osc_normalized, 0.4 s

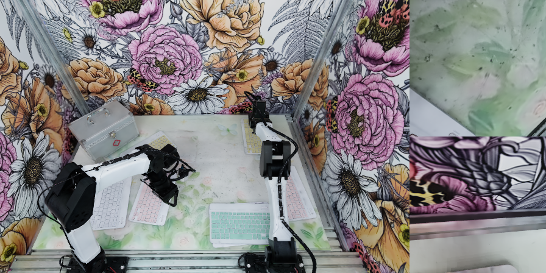R 703 -368 44, 78 -28 -55, -17 -96 24, 39. L 211 65 75, -26 -24 -94, -66 -67 35, 41. Camera -147 -66 877, 65 0 -76, -1 -100 0

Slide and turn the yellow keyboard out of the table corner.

[-0.050, 0.054, -0.127, 0.007, 0.086, 0.029, 0.15, -0.003, 0.000, -0.002, 0.002, 0.003, 0.003, 0.14]
